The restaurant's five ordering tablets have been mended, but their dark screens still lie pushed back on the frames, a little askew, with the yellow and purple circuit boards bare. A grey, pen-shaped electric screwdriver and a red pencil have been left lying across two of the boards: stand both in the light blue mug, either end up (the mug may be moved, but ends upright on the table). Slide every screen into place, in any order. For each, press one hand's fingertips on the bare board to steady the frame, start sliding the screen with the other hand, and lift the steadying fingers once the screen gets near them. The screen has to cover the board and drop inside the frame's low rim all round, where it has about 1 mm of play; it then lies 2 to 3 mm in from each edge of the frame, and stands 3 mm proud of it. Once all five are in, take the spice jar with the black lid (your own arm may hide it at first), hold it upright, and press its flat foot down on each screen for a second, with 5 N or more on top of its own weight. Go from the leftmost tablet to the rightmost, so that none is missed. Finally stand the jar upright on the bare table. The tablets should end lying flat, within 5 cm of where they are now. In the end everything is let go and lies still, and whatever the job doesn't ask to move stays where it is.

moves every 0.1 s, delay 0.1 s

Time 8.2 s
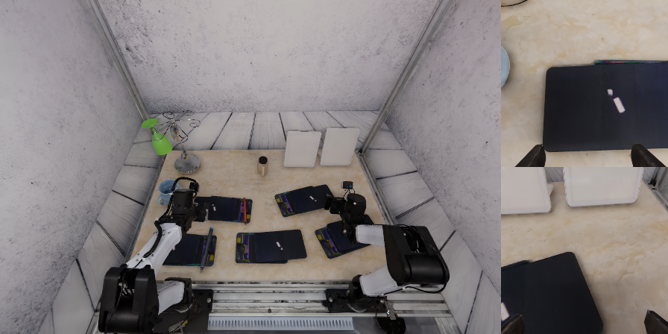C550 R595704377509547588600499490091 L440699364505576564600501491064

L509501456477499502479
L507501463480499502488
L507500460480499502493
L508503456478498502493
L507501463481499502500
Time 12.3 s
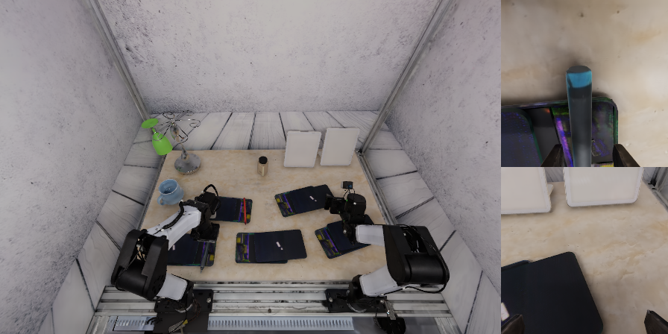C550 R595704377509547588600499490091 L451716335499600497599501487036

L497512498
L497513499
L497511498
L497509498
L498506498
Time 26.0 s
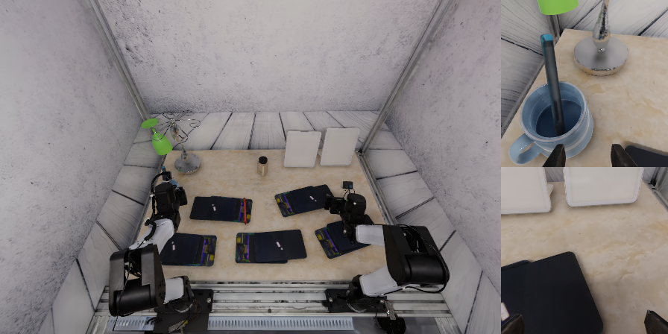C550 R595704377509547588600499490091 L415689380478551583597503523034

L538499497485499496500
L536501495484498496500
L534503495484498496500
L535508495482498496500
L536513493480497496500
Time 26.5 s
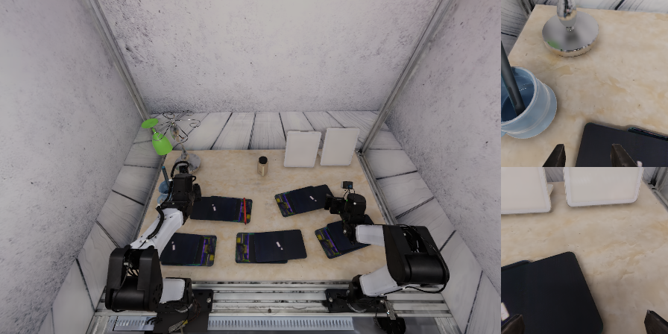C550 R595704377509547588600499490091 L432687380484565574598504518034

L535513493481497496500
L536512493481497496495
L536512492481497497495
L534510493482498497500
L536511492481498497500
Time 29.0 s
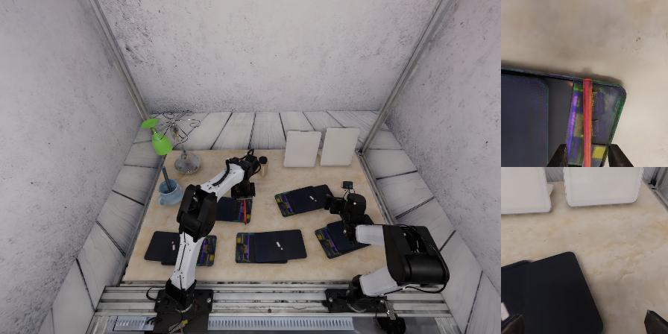C550 R595704377509547588600499490091 L488709378500600503600499505029

L503505493495499501500
L502503493495499501500
L501503493495499501500
L501503493495500501500
L501504493496500501500
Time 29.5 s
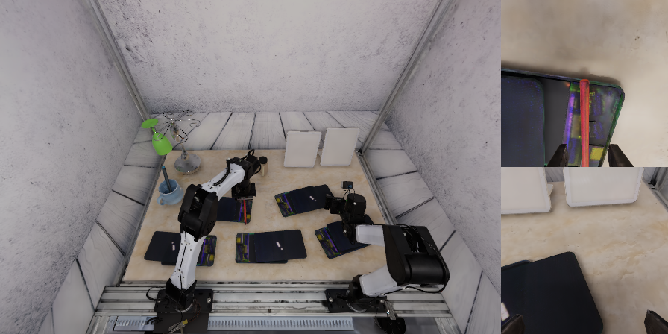C550 R595704377509547588600499490091 L488710378501600501600499505029

L501504494496499501500
L501502495497499501500
L501501497
hold
hold
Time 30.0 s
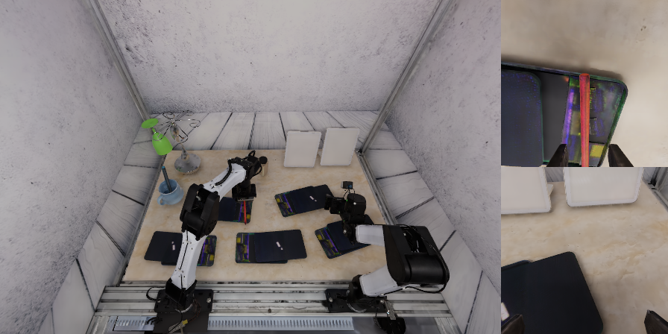C550 R595704377509547588600499490091 L489711376500600497600500506029

hold
hold
L500504507501501500500
L499509513501502499500
L499509513
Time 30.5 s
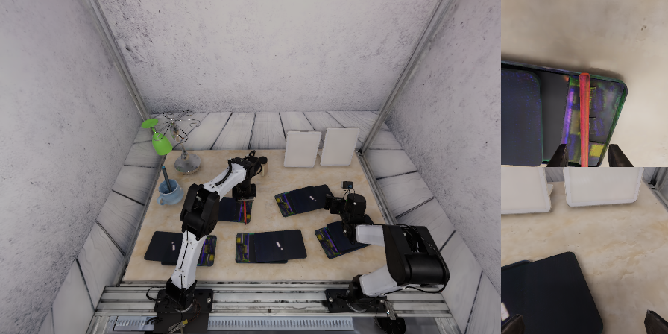C550 R595704377509547588600499490091 L489711376500600497600500506029

L499513512500503500500
L498512513
L497511514
L496510512
L496509510
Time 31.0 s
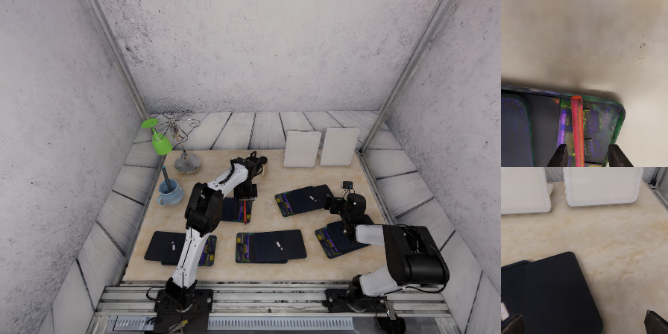C550 R595704377509547588600499490091 L490716379499600496600501505029

L497509509502502499500
L497508508502502499500
L497510507
L496513505
L495512503
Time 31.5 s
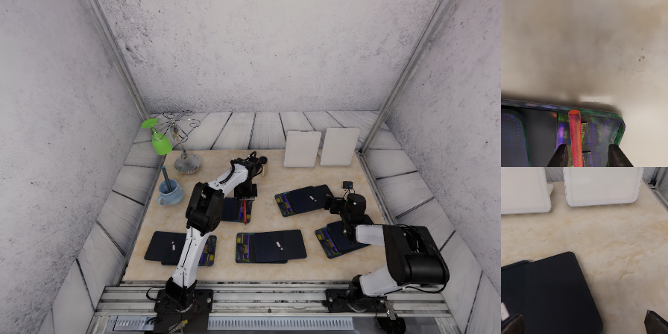C550 R595704377509547588600499490091 L490717381500600497600500504029

L494511502
L494509502
L494508502
L494508501
L494507501
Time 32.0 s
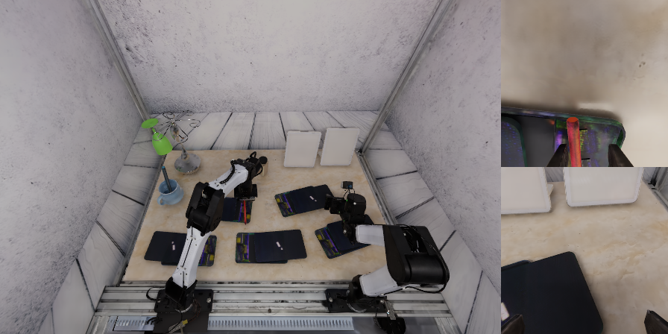C550 R595704377509547588600499490091 L490718381500600498600500503029

L495506500
L497504501
L500502500
L501501500500500500471
L500500500500500500471
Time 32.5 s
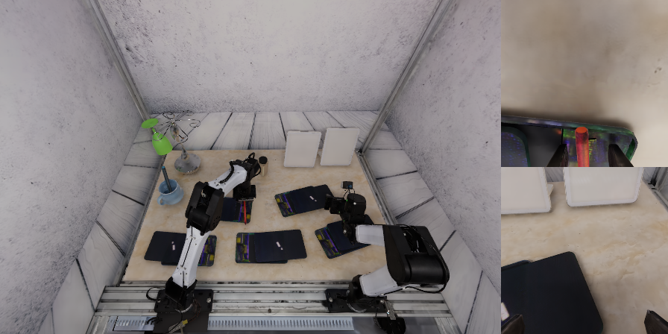C550 R595704377509547588600499490091 L489720382500600497600500503021

L500500499500500500488
L500500499500500500494
L500500499500500500494
L500500499500500500494
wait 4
L500490499
L500481499
L499468499
L499455500
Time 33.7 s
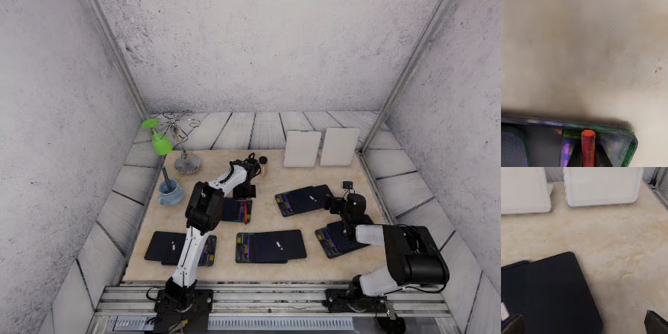C550 R595704377509547588600499490091 L489720382500600497600500503007

L495437505509498501493
L488425505516497502493
L476417504522496504493
L479430505520496503494
L473431509522495504493
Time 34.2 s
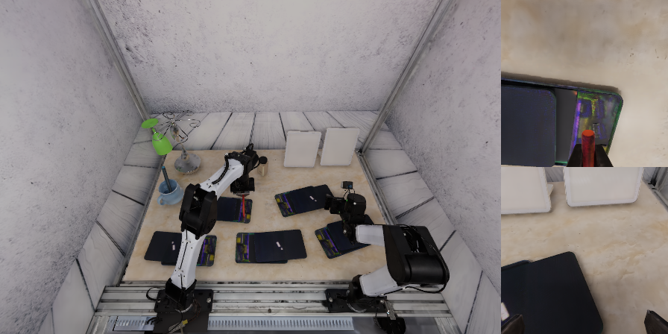C550 R595704377509547588600499490091 L487705382499600504600501503007

L463438514523494505493
L450438517526493507493
L440433520529493506493
L456443520525495504493
L456444521526496505494
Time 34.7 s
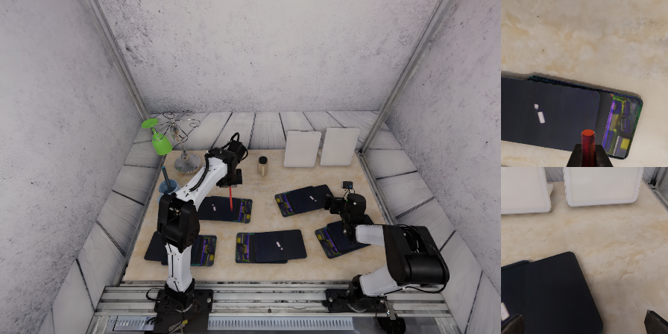C550 R595704377509547588600499490091 L471684384493596529599504511007

L460454521524497505493
L456459518524497505493
L453454520525496505493
L466456519522498504493
L468456520523498504493
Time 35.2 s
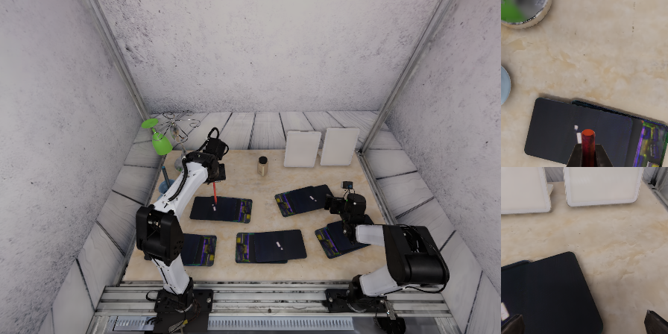C550 R595704377509547588600499490091 L455676387488588546599505516007

L465460519523498504493
L457461518523497504493
L464460517522498504493
L466457519523498504493
L466459519524499504493
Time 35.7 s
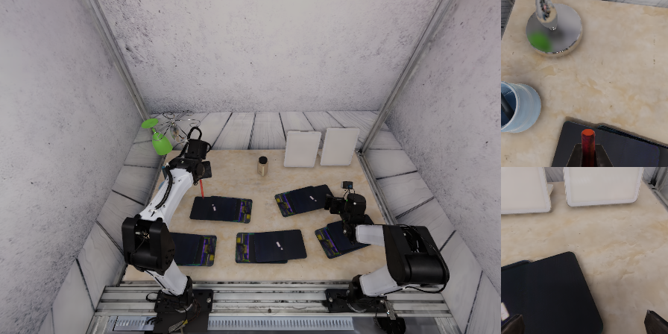C550 R595704377509547588600499490091 L441672391484579559598506520007

L458460520525498504493
L466460517523499503493
L468459519524500503493
L469458520525500504493
L461460519527499504493
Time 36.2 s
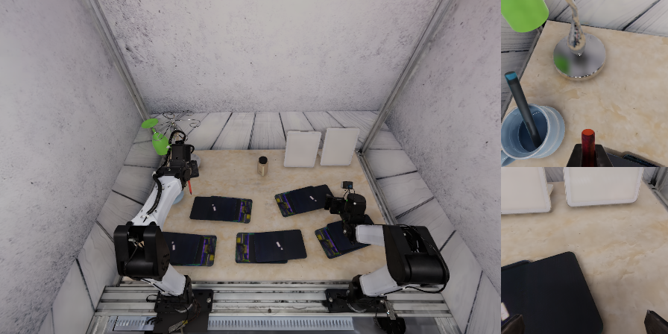C550 R595704377509547588600499490091 L427671395479569569597505524007

L468460517524500504493
L471459517524500504493
L475456518525501504493
L474459517524501504493
L475460515522500504493
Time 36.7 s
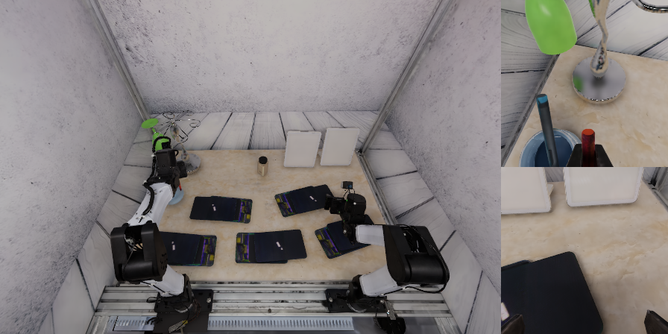C550 R595704377509547588600499490091 L413671398475558578596503528007

L481460514520501504493
L486464513518501504493
L488469512516502504493
L489473511514501504493
L489474510513501503493
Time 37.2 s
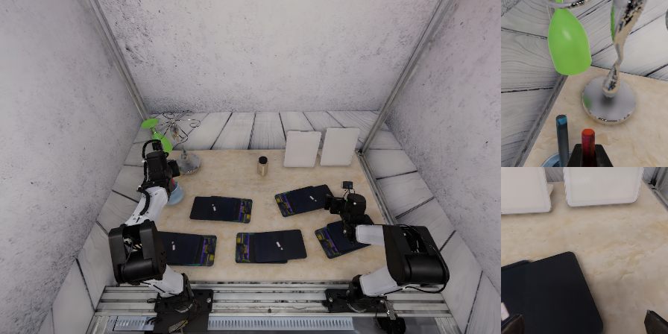C550 R595704377509547588600499490091 L406669400473547584595501530007

L490476510512501503493
L490478510511501503493
L491479509511500503493
L494479509510501503493
L496478507509501503493
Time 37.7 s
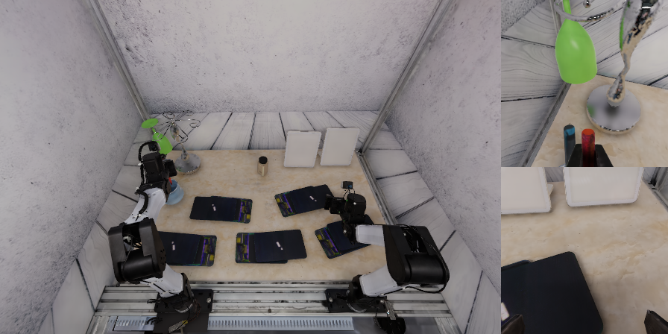C550 R595704377509547588600499490091 L403668401473543586595500530007

L497477507508501503493
L497477506508500502493
L497478506508500502493
L497478506508500502493
L498480505507500502493
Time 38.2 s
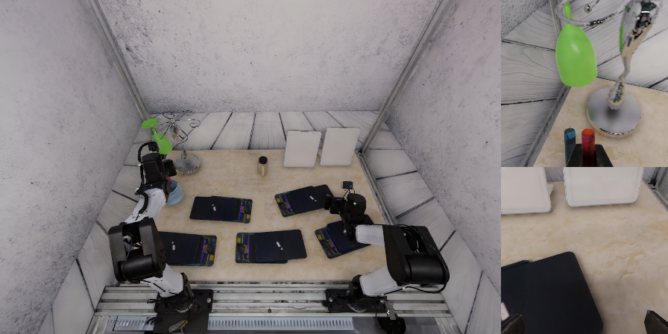C550 R595704377509547588600499490091 L403667402473540587595500530007

L498484504505500502493
L499487503504500501493
L499490502
L500492502
L500495501
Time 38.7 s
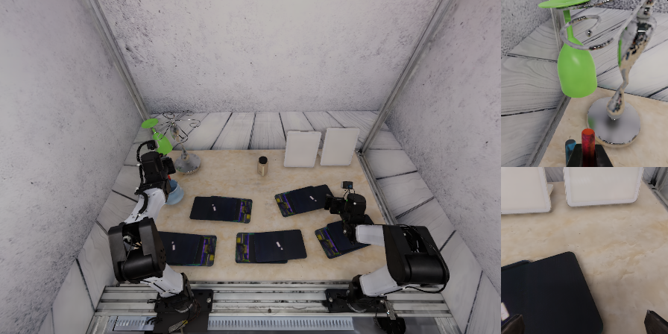C550 R595704377509547588600499490091 L402664403472536589595500530007

L500497500
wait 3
L501511499
L501521498
L501536497
L502552496
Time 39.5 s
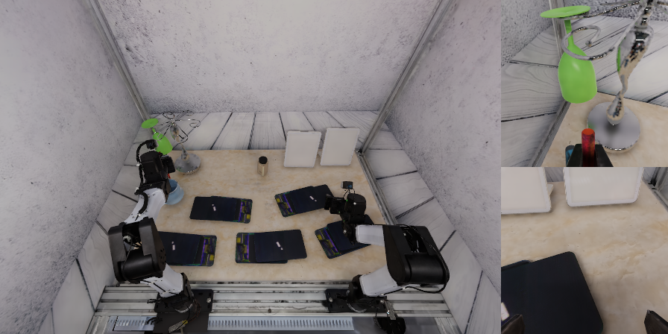C550 R595704377509547588600499490091 L402664403472533590595500530007

L501547497
L501544497
L501536498
L501529498
L500530498
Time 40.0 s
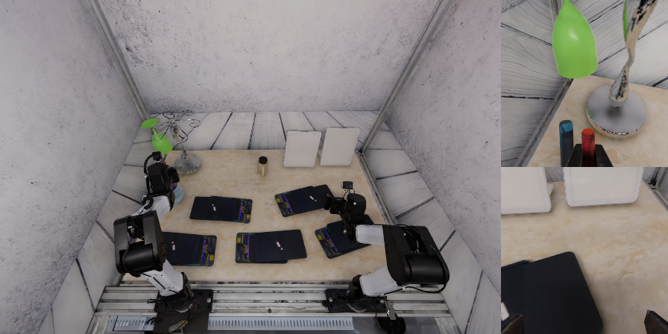C550 R595704377509547588600499490091 L403679402472535589596500529007

L500527497
L501526496
L501527496
L500521496
L500519496
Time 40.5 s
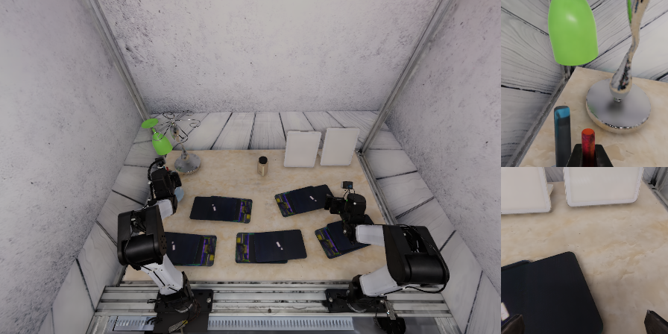C550 R595704377509547588600499490091 L403685402472534590596500529007

L500519495
L501522495
L501525494496500499493
L501525494496500499493
L501522494497500499493
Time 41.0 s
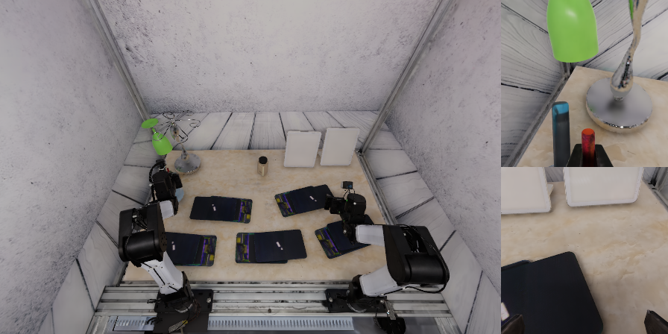C550 R595704377509547588600499490091 L403688402472533590596500529007

L501520494497500499493
L501518494497500499493
L501516495497500499493
L501516495497500499493
L501517494496500499493
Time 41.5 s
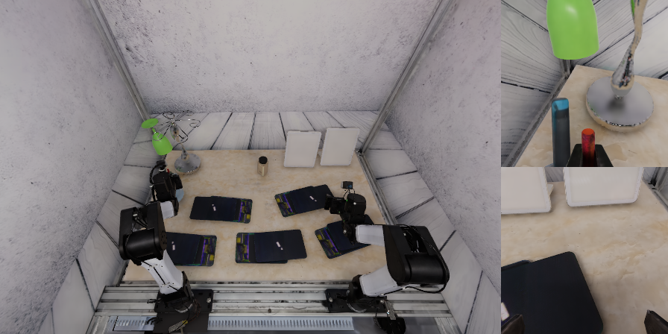C550 R595704377509547588600499490091 L402689402472532590596500529007

L501517494496500499493
L501515495497500499519
L501509497498500499519
L501504499499500500516
hold
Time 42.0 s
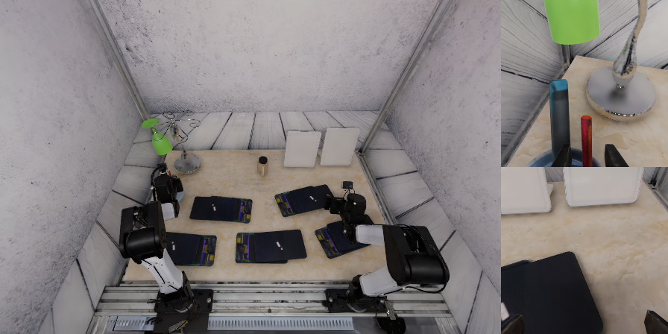C550 R595704377509547588600499490091 L403694401472536589596500529025

hold
hold
hold
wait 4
R493498498500498500500 L502497493
R487495495499496499500 L505495487
